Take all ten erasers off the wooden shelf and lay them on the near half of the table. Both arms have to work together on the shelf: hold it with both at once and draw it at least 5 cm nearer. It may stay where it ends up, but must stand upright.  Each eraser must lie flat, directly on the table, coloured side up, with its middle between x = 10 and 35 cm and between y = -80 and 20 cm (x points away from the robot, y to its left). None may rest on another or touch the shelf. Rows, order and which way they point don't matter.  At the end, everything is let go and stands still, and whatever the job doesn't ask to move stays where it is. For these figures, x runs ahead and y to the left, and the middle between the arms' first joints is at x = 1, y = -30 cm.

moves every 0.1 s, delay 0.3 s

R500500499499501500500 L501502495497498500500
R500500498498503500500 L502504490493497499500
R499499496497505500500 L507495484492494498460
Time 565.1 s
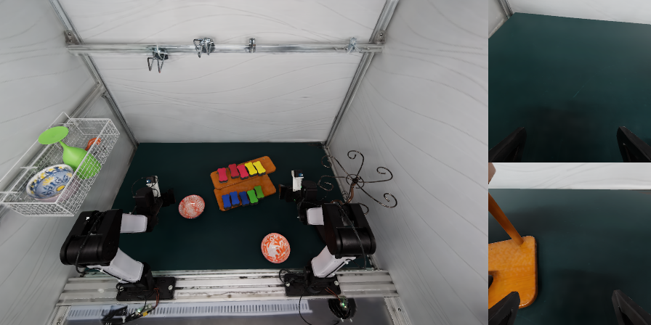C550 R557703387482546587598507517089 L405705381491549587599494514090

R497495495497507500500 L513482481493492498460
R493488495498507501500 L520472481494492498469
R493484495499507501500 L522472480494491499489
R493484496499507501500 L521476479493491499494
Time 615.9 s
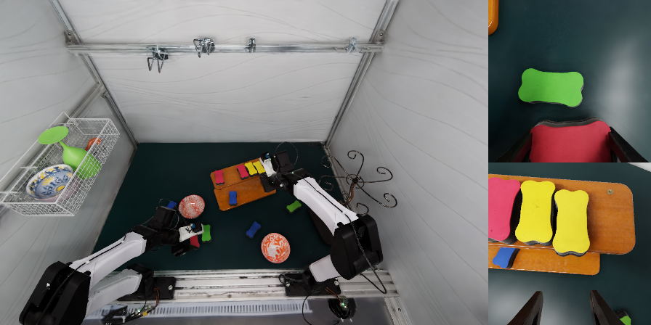C550 R527680377475580555590499543044 L452714325557580518527502404065

R498496519505501502500 L501501501499498498490
R498496518505501502500 L501498503
R498497517505501502500 L501497503500498498490
R498497517505501502500 L501497502500498498490
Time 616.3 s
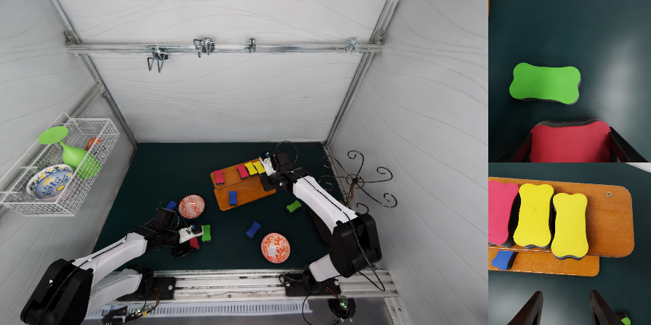C550 R527680378475580555590499543044 L451716324557581516527500404065

R498497516505500503500 L501497502
R498496515505500503500 L501497502500498498490
R497494513505500502500 L501497502
R496494509504499502500 L502497502
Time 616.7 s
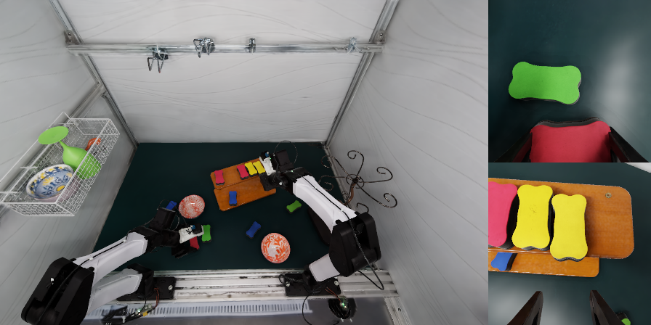C550 R527681379475580555591499543044 L451716324557581517528500404065

R496495505503499501500 L502497501
R498498502 L501498501
L501498500
R499501498
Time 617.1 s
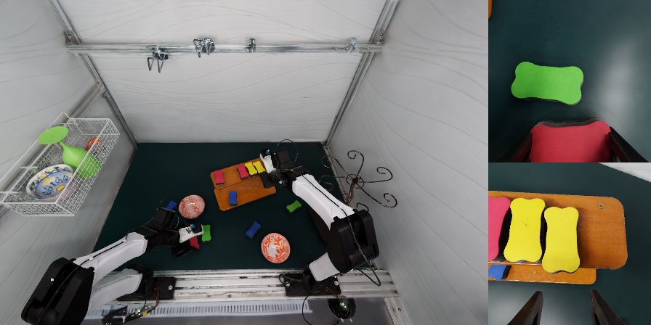C550 R527679382475577558591499542044 L452716324557580517529499404065

R499501498
R499501498
R500501498
R500501498
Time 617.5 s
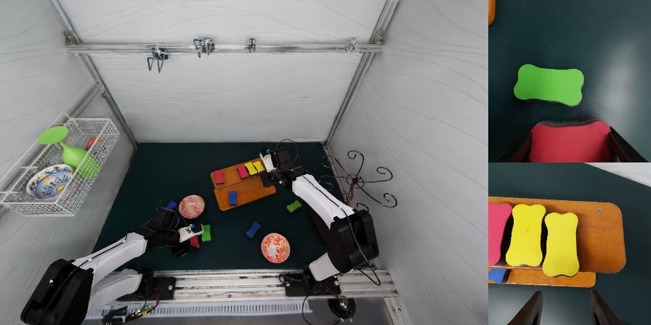C550 R527679383474577559591499542044 L452715325558580518530500404065

R500501498
R500501498
R501501498
R501501499
R498502503 L499500500500500500525
R496502507500501501500 L499500499500500500525
R494502513 L499500498500500500518
R492501518 L499500497499500500500
R491499521 L497497494497501501500
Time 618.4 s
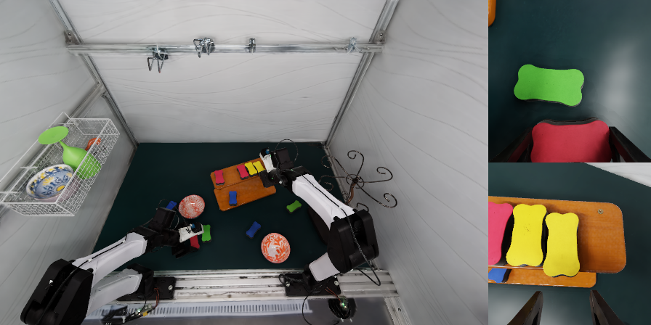C550 R526679383474577559591498542044 L452715325558580518530500404088

R491498522 L495493490495501502500
R492498518 L495486491496502501500
R493499514 L496481496
R495499510 L498480499
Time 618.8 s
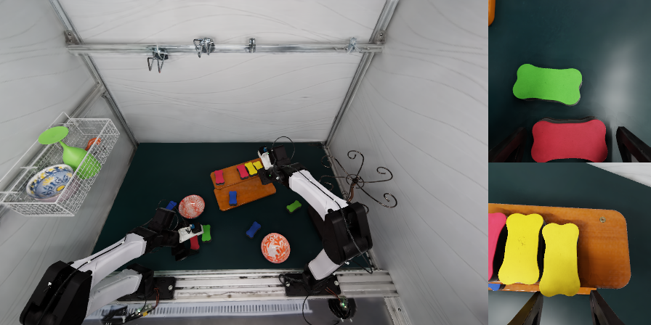C550 R524681388475578558591499542044 L451715323558580516530498404089

R495498508 L498485498
R496498507 L498488500500501501500
R496498506 L499489502501501500500
R496499506 L500488506502500500500
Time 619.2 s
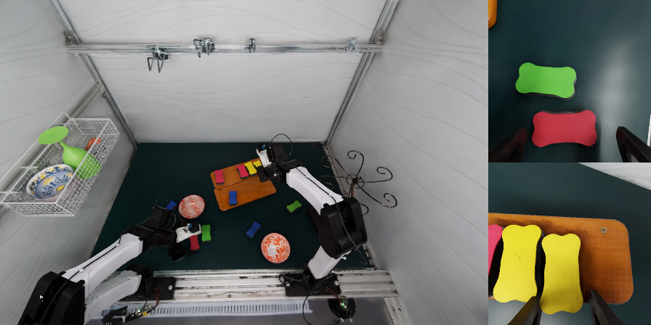C550 R523681390475578558591499542044 L450710322558580515529497404089

R496500505501500501500 L500487508503499500500
R496500505 L500487509504499499500
R496500505 L500489507503499500500
R496499505 L499492506
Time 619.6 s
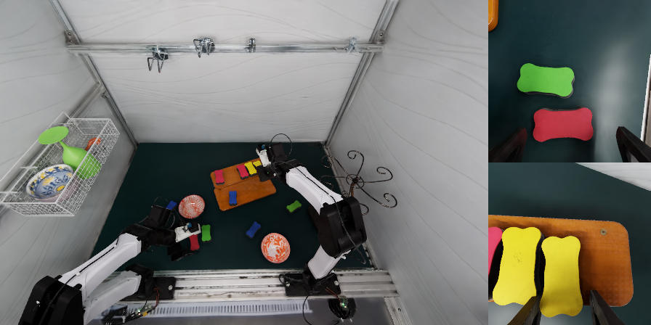C550 R523681391474577558591499542044 L450709322558580515529497404089

R496499505 L500493505
R496498505 L500494505
R496498505 L500494505
R497498504 L500494505
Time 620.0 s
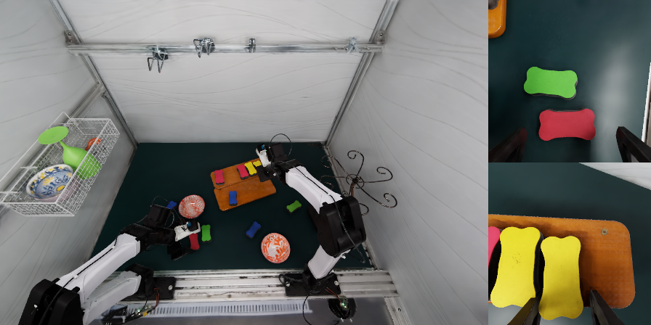C550 R523682391475578558591499542044 L450707323558580517529499404089

R498498502 L499496504
R498499501 L499499502
L498501500
hold
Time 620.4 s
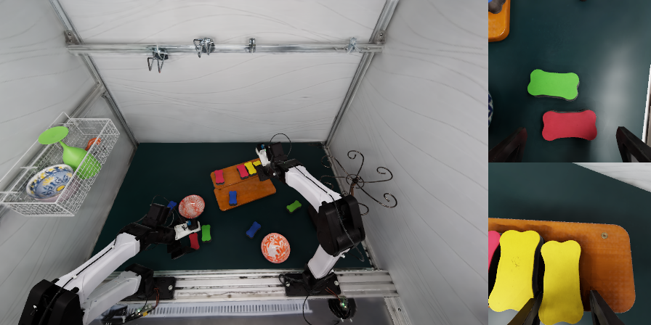C550 R523681392474577558591499542044 L451706324559579518529500404089

hold
hold
hold
hold
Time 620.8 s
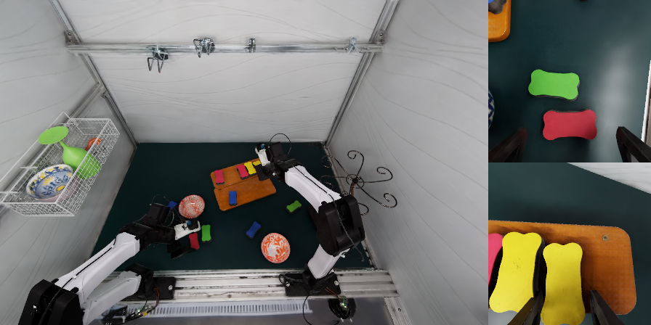C550 R522681392474577559591499542044 L450706324558579518530500404089

hold
R500500499500500500473 L501498501
R501500499500500500473 L502496502499499500500
R500500499500500499486 L504491505499498501500
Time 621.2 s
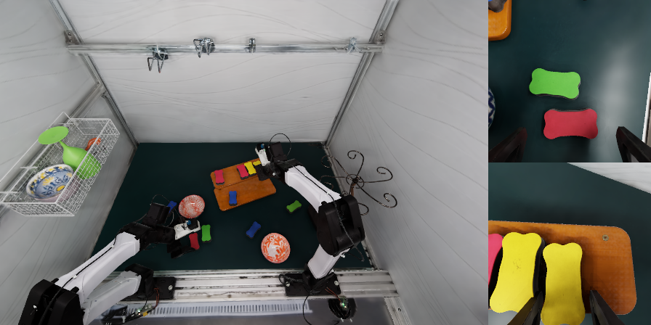C550 R522681392474577559591499542044 L450706324558580518530500405089

R500500500500500499488 L506487507498496501500
R502497497498500499488 L509482510498495502500
R504494494496501498488 L510479512497495502500
R505486493496501498490 L513474515497495503500
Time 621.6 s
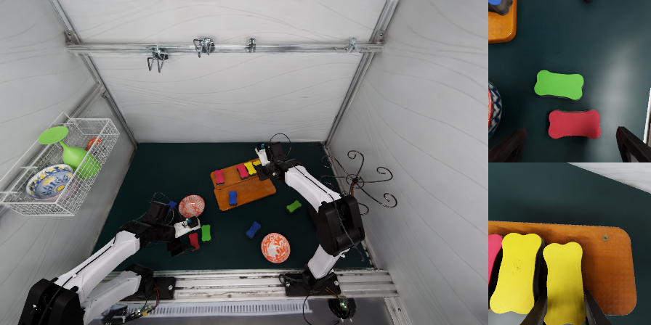C550 R522681392474577559591499542030 L451703326557580519531501405089

R505482492496501498490 L515471518498495503500
R512487485496506498490 L517470519498496502500
R519492478496511498490 L517471519499496502500
R519497477496511498490 L512481513498496501500
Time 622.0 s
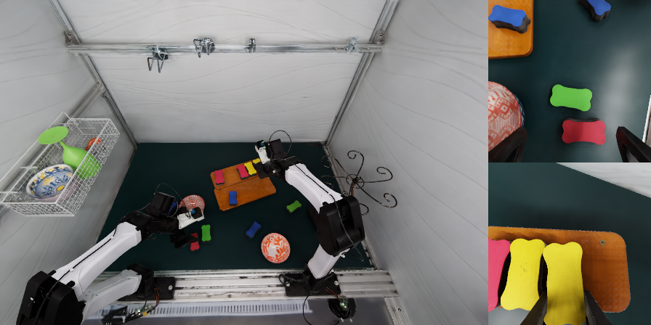C550 R522676392474577559591499542030 L455694332555581521534502406089

R525500469498514498490 L512484512498496501500
R529504462499516498490 L511485513498497501500
R530508460499517497490 L513483515498497501500
R530507462500518498490 L514482517
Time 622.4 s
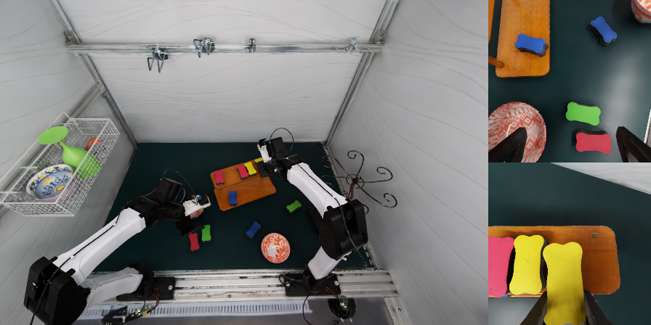C550 R524673388478577559594501535030 L460685339554581523536503407089

R531508463501519498490 L514484516499498501500
R533514460500520498490 L515486516
R527510470500517498490 L511491511499498501500
R528511471500518498490 L512490514
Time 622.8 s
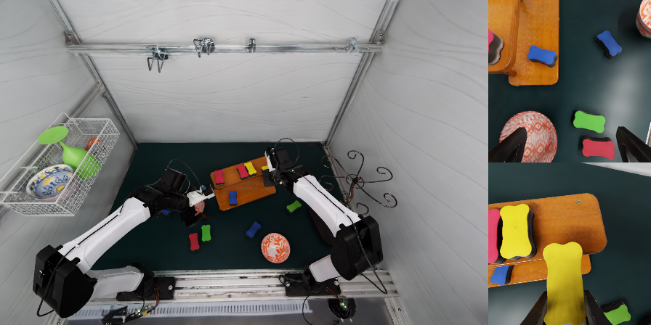C550 R531676376487578561598500521030 L465678346553581525538503407089

R530515469500520497490 L514489517499497501500
R531520466499520497490 L516487520
R533521466500523497490 L519488524499497500500
R535522468501525497490 L521489527499497500500
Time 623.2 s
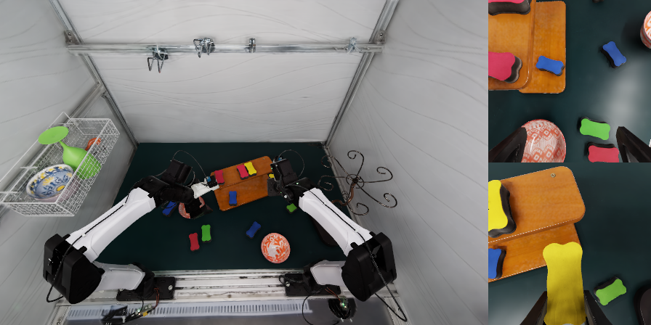C550 R537679367496578563600501506030 L468674351552582525539504408089

R531520474500522496490 L518493522498497500500
R531521476500523496490 L519497524498497500500
R531522477501525496490 L520499526498497500500
R528521478501521496490 L518500523498498500500
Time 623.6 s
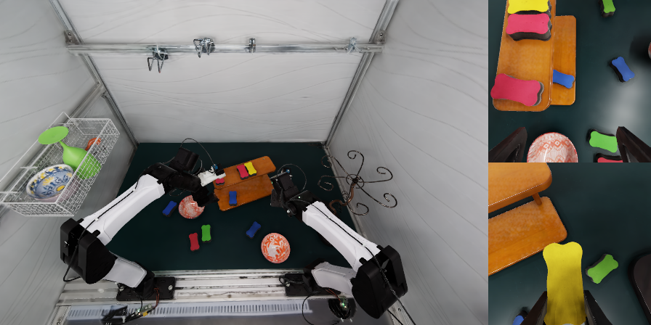C550 R543685358508578562599501487030 L475669361552581527541505409089

R530522478501522496490 L519505525498498500500
R531523480502524497490 L520508526497497500500
R528520483502521496490 L518508522498497499500
R528523483501523496490 L519512523497497499500
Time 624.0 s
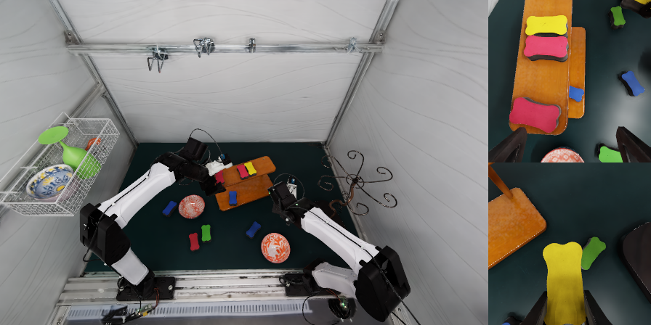C550 R548691353519578560595501469030 L480668370551581527542504410089

R529527483501525496490 L520514524498498499500
R529535482501526496490 L524513528499498498500
R528536484502525496490 L522516525498498498500
R522523490504519496490 L517512516
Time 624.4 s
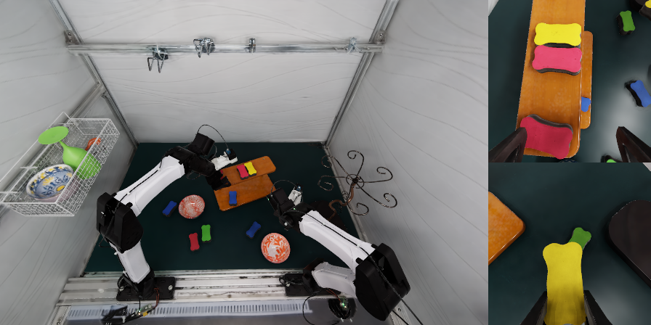C550 R552698350529578556587502451030 L484670378551582527545502411089

R516517496506514497490 L515508512
R513515499506510498490 L514504509
R512517498505508497490 L514504508
R512516497503507496490 L513506507
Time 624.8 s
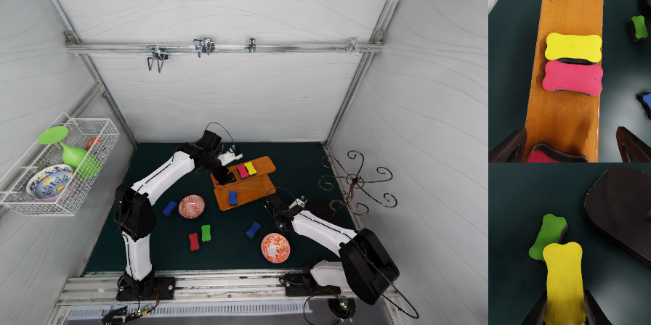C550 R556707347539578549576503435030 L488675385550582526546500411089

R512512495501504495490 L513505505
R512509493499502494490 L513503505501501497500
R513509490498501493490 L514501504502502497500
R514510488496500493490 L514501504502503497500
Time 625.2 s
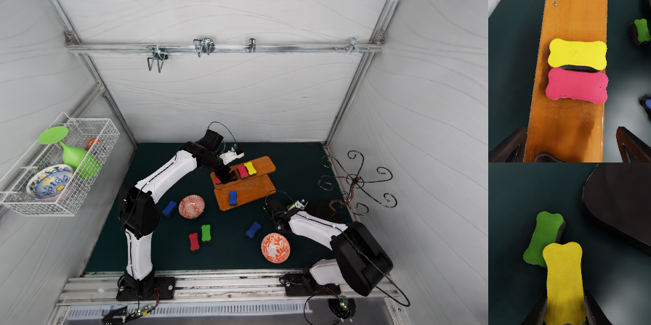C550 R556712348540577550572507431030 L490676386551582526546500411089

R514512486495500492490 L515501504502503496500
R514511486494499492490 L515502503502504496500
R514509487494499492490 L514502502502504496500
R514508486495499493490 L513503501501503497500
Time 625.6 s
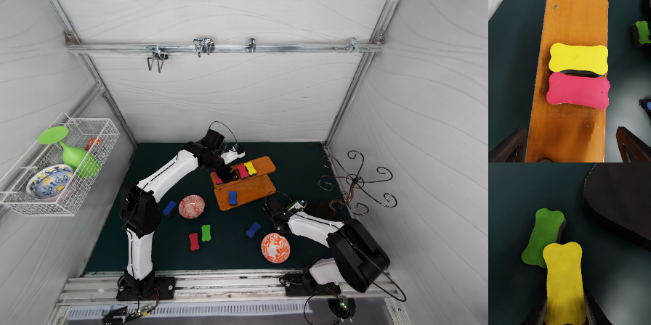C550 R556714348540577549572507431030 L491676388551581527546500411089

R514508486494499493490 L511503500501503498500
R514508486494500493490 L511503500501503498500
R514508485494500493490 L510503500501503498500
R514508485494500493490 L510503500501502498500
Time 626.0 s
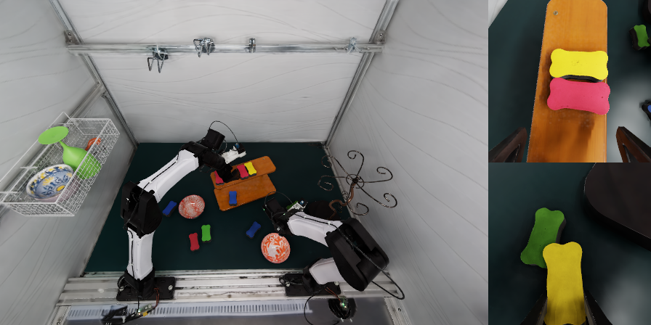C550 R556714348540577550572507431030 L492675388553581527545500411089

R513507486494500493490 L509502500
R511506488494500494490 L506502500
R510506488494500496490 L502501501
R510506489495501496490
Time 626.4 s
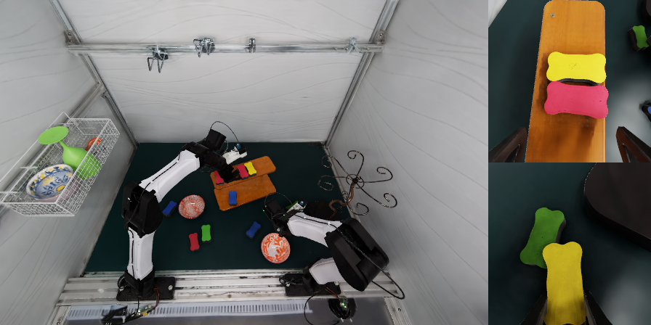C550 R556715348541576551573506432030 L494676388554580527544501410089

R509505489495501496490
R507504491496501497490
R503502496
R494496508503500503490
